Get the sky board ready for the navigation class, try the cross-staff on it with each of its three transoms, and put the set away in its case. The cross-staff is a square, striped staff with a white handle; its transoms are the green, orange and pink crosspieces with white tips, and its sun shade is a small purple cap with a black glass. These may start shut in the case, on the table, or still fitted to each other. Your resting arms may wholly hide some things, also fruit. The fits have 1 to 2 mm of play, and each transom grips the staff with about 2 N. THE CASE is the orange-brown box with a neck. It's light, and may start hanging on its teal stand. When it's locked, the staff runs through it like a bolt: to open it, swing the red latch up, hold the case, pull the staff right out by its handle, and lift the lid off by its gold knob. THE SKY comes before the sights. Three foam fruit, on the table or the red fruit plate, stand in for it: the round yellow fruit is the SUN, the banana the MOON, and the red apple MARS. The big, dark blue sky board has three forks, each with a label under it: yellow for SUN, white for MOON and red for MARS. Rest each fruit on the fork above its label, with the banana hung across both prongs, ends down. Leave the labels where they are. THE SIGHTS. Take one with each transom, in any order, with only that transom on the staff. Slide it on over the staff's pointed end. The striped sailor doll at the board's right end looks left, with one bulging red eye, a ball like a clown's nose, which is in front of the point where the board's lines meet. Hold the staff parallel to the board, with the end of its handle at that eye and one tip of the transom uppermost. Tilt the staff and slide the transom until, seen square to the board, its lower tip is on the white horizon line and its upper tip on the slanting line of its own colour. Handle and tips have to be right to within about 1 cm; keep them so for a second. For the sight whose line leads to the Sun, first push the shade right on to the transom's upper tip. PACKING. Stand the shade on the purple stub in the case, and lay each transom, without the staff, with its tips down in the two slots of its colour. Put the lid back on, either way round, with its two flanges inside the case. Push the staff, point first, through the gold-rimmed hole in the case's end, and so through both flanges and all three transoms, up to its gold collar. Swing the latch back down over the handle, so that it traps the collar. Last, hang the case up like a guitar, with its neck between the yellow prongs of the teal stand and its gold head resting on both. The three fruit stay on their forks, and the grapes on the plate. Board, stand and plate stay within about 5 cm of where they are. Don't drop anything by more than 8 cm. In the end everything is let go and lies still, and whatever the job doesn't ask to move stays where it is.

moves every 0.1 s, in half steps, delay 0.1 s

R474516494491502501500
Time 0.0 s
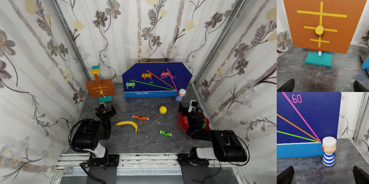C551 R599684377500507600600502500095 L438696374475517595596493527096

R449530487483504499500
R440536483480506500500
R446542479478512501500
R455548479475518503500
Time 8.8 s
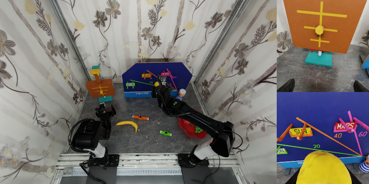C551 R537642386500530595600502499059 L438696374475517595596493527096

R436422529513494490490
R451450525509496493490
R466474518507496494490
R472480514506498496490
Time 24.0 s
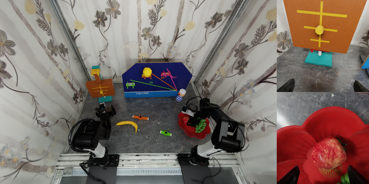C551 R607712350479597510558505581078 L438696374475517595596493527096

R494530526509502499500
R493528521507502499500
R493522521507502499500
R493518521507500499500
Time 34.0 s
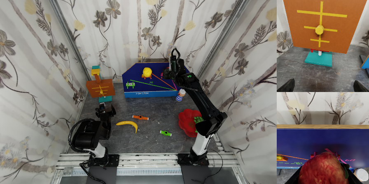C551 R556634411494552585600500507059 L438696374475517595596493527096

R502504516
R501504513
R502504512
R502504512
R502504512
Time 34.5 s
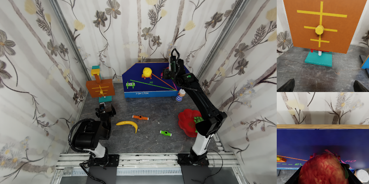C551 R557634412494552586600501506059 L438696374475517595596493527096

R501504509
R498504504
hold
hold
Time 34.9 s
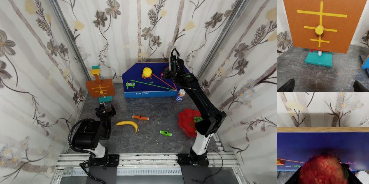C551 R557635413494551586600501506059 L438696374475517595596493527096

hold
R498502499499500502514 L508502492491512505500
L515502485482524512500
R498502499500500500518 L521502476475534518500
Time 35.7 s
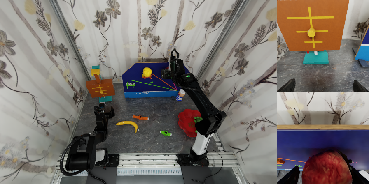C551 R557635413494552585600501506077 L439693371489525596599503510092

R506464448 L536530476461544521494
R508456438 L532524481469538517500
R510440415 L531522478470536515495
R515428402504500502500 L530518476469538517495
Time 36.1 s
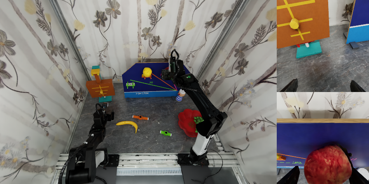C551 R556635410494552585600501507077 L443696367503540592599512491084

R517442412 L524508480477532514500
R516476411493494495500 L525504478476536516494
R513514412486488488500 L527508472473540517494
R509552412477480482500 L528506470471542518492
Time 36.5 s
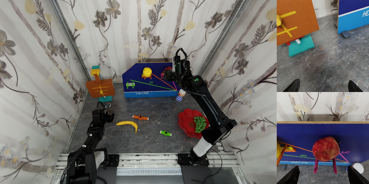C551 R558626398492550586600501508077 L446698365513552585595517475077

R503564415474474478500 L530502469473542519495
R499550430479474483500 L528504470477536514500
R496548431481472483495 L527508468475534513494
R495550429481468483495 L525510465472536514494
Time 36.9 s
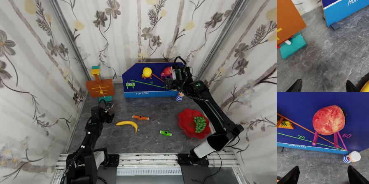C551 R559637389490561578598494517076 L449697362522562575588521457070

R496546431483470484500 L523508471476532511500
R495546429481468483495 L524508469475534513495
R494550426479468483495 L525510465473534513495
R496546431480470485500 L524508469474532511500
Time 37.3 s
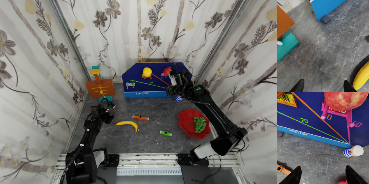C551 R559647380485570570594488531068 L450698359526573564579522442062

R496554427478468484500 L529506467474534511500
R497556425478468484500 L531508463472536510500
R499550430480470485500 L528506464475532509500
R498552428479468483491 L526506463474534511494
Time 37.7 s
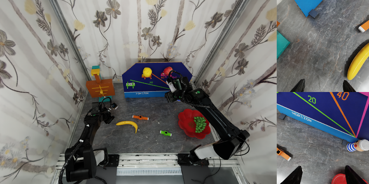C551 R559657372483578560588485545068 L453698357529580552568520430062

R499556426477468482491 L526506459471536512494
R500552428478470484500 L524506463474532511500
R499556424477470484500 L521506461473532513500
R500558422477468484500 L520508457470532514500
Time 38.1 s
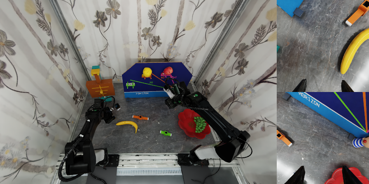C551 R558665366482584552582483555060 L456698355531586541557517420056

R500550426478470484500 L516506461473528513500
R503554425477468484491 L515506459472530514500
R504558424477468484491 L515506454470532515500
R505554426477470484495 L513506458472528514500
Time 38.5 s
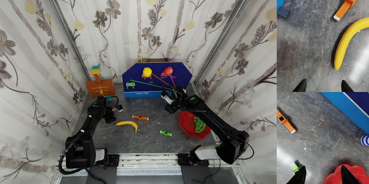C551 R558675358483590540572483568051 L458699352530592527543512410056

R505556422475470483500 L512506455470530515500
R503556421475468483500 L512506451467530517500
R506554424477472484500 L510504454470528515500
R507558421473470482500 L506502459476520510500
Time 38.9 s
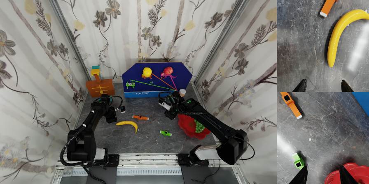C551 R558685350486595529561485578051 L461699351526595514529506405056

R509558421473468482500 L500502463482512507500
R509552426474472485500 L499500467485506505500
R511558422473470482495 L501500472486504503500
R509558426473472482495 L502498475487504501500
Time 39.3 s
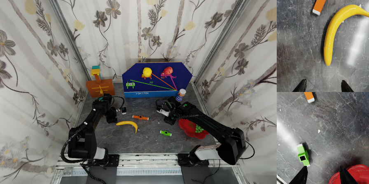C551 R558693342489597520550488586049 L461700349524596511526504404056

R509558426471472481500 L501498477488504502500
R509542443476480485500 L502500479489504500500
R510534450479482487500 L501500483491502501500
R511528453480484490500 L500500489
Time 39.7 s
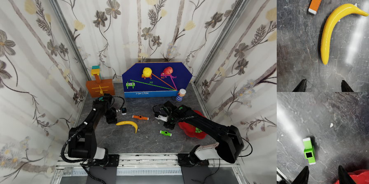C551 R558700337494599512541491591046 L461699347524597507525501403056

R510530450481484488500 L500500494
R511530453481486488500
R510526454480486490500
R513522458482488490500
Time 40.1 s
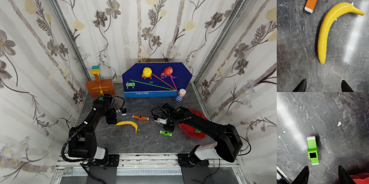C551 R557704333496600508535494593046 L461699346524597505524499403056

R513520460482488490500
R511520457482488490500
R511520457482490490500
R514514460482492490500
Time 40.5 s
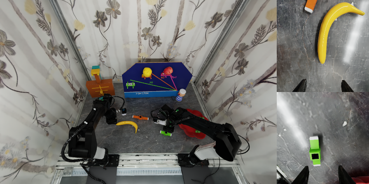C551 R557706332498600506532495595046 L461699346524597505524499403056

R515510465484494491500
R514506467486494492500
R514504467486494492500
R514504467486494492500
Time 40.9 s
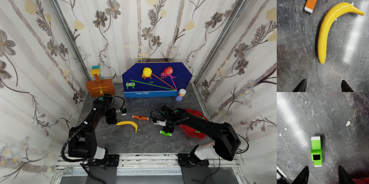C551 R557707331498600505531496595046 L461699346524597505524499403056

R516504468486494492500
R514504471488496493500
R515504476488498493500
R512502481492498494500
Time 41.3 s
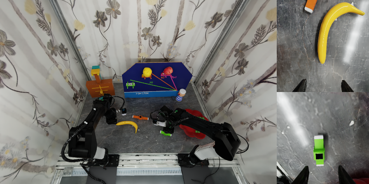C551 R558707329500600502529498596046 L461699346524597505524499403056

R509502489494500498500
R504500495
hold
hold
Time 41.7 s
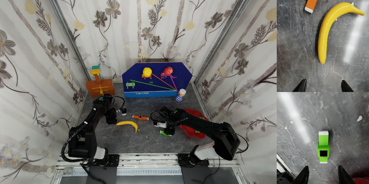C551 R559708327501600499529501596046 L461699346524597505524499403056

R498498504
R498498504
R498498504
R498498504
R498498504
R498498504
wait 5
L512526507501504498500
L524552515501508498500
L529562519501510498500
L529572523501508498500
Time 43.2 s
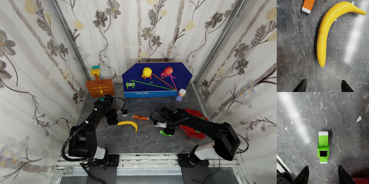C551 R559708327501600499529500596046 L464705346524597503521498402056

L527570524503504499500
L523564523
L517544520504500500500
L511536520
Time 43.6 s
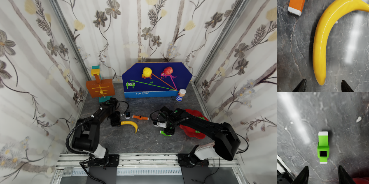C551 R559708327501600499529500596046 L467715347525597502517498401056

L510534517
L508538512
L508536508
L505530509
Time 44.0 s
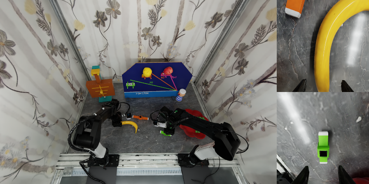C551 R559708327501600499529500596046 L469719348525597504517499401056

L503526508
L503526508
L502526505
L503524503
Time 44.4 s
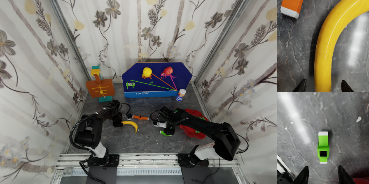C551 R559708327501600499529500596046 L470722349526597504517500401056

L501520503
L499514502
L497512503
L497510501
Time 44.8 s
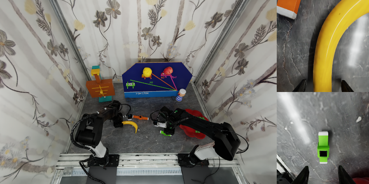C551 R559708327501600499529500596046 L470723349526597504517500401056

L496510500
L496510500
L496508500
L497504501
hold
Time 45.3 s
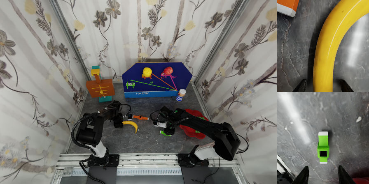C551 R559708327501600499529500596046 L470724349525597504518499402056

hold
L497502501500500500460
L497502501500500500460
L498502499500500500462
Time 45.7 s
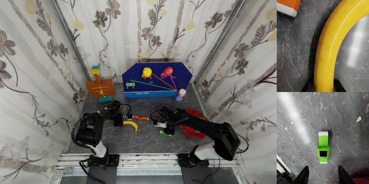C551 R559708327501600499529500596046 L470724350525597504518500402031

L499500497497500501478
L499500497498500499479
L499500497498500499479
L499500497498500499479
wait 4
L500458500502500501490
L501416503504500500490
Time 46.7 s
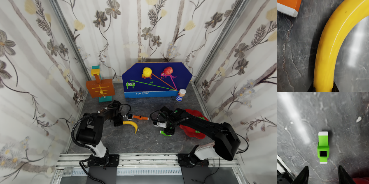C551 R559708327501600499529500596046 L470724350525597504518499402022

L502394520520500500490
L504386543540498497490
L501402548551496498490
L502416551555494499490
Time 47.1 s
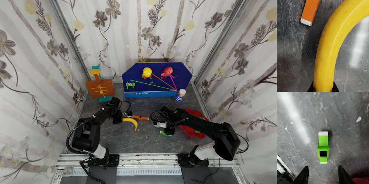C551 R559708327501600499529500596046 L470712352525596512518507402022

L503424555556494500490
L506424563561494500490
L506420570564494497490
L507414577569492496490
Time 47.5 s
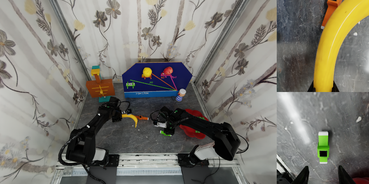C551 R559708327501600499529500596046 L470703356524591533520528406022

L506408578571492495490
L509402582574492494490
L509396582577492493490
L509388582577492493490
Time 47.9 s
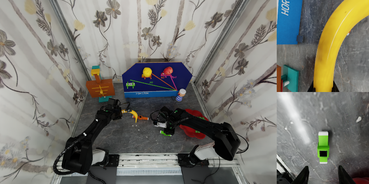C551 R559708327501600499529500596046 L470695364523579557521553418022

L509382582579492492490
L509374582581494493490
L508370579583494494490
L509364577585494494490
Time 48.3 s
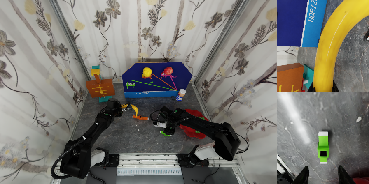C551 R559708327501600499529500596046 L470689371522564573523570432022

L509356576587494493490
L508354573588494491490
L507354570587494493490
L505354565586494493490
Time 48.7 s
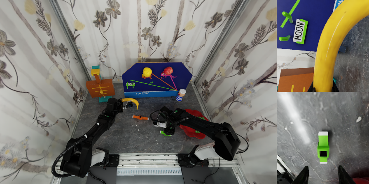C551 R559708327501600499529500596046 L471678382521539590524587457022

L505348561588494491490
L505342556591494490490
L501360535575496492490
L498378514560496492490
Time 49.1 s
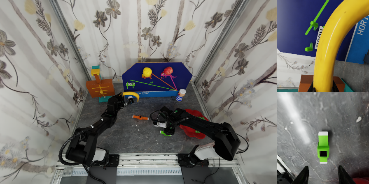C551 R559708327501600499529500596046 L473671391520515597524595480022

L494388500547496492490
L495404496538496492490
L493420495532496492490
L493424495529496493490
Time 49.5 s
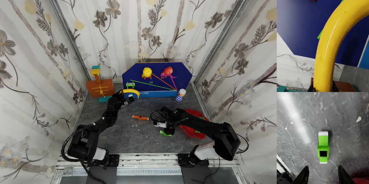C551 R559708327501600499529500596046 L473666392520507598525596488022

L496430494527498492490
L496440494522498494490
L499450493519500495490
L500464496512500496490
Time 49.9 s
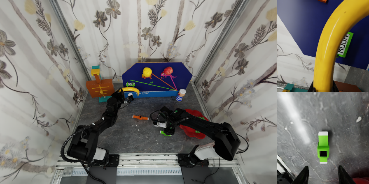C551 R559708327501600499529500596046 L472659392519498598527596497022

L501482498507500499490
hold
hold
L502504501
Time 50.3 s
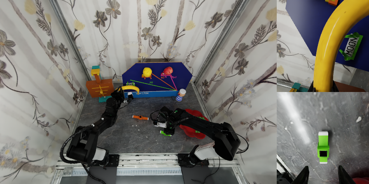C551 R559708327501600499529500596046 L472657391519494598528596501022

L502506501
L502506501
L502504501
L502506501
L502506501
L502504501
L500504500
L499504502
L499504502
L499504502
L499504502
L499504502
L499504502
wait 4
L500506530503500497490
L501512555504500495490
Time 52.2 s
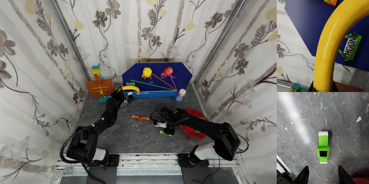C551 R559708327501600499529500596046 L472657392519495598527596500022

L502508557507502494490
L498492551511502494490
L493486543512500492490
L494490541510500491490
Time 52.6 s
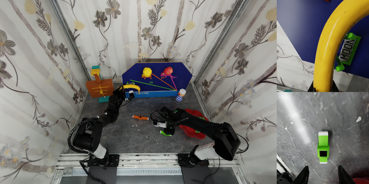C551 R559708327501600499529500596046 L473662400519495598528596499022

L497494533509500493490
L500484522509502493490
L497484516509502493490
L496490514509502493490
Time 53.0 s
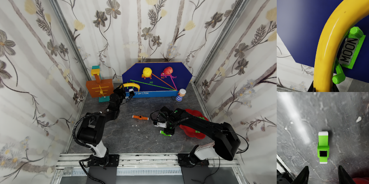C551 R559708327501600499529500596046 L473664405518494598528596500022

L496496514509502493490
L497500512507502494490
L497502512507502494490
L495504511504500495490
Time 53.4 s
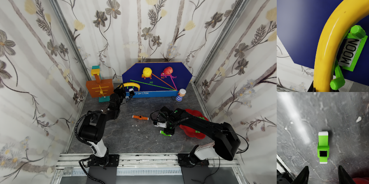C551 R559708327501600499529500596046 L473664406519492598529596502021

L495502511
L495502507
L493502506
L494502504
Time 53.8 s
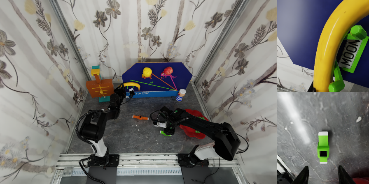C551 R559708327501600499529500596046 L473664407519490598530595504021

L494502504
L494502504
L496502505
hold
hold
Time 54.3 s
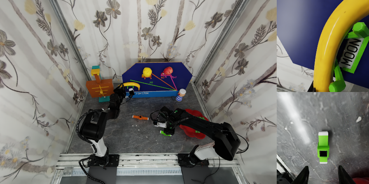C551 R559708327501600499529500596046 L473665407519490598531595504021

hold
hold
L500500500500500500514
L500502500
hold
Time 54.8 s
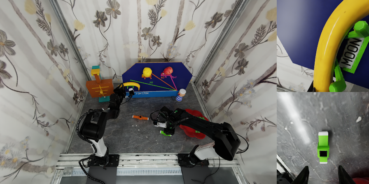C551 R559708327501600499529500596046 L473665408519490598531595504033

L501500498500500500490
L503498497502502501490
L503498497502502501494
hold
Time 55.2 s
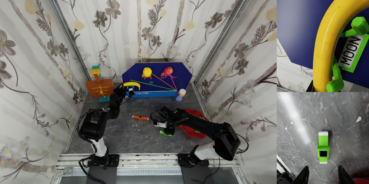C551 R559708327501600499529500596046 L473665408519490598531595504025

hold
hold
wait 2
L501500498500500500517
L501502498500500500517
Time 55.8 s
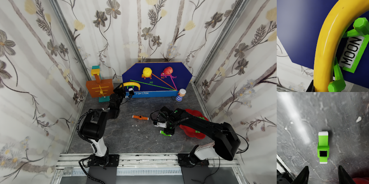C551 R559708327501600499529500596046 L473665408519490598531595504032

L501502498500500500510
hold
hold
hold
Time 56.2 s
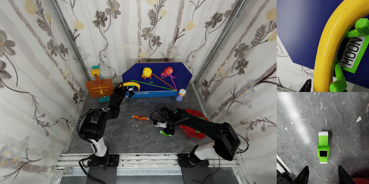C551 R559708327501600499529500596046 L473665408519489598531595504041

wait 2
L496504472
L492506447
L488502426
L487476418507500499500
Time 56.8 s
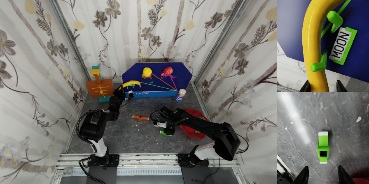C551 R559708327501600499529500596046 L472670403519494598531595500041

L481464422511498500500
L478468428511496500500
L456490455506490507500
L434504481502484512500
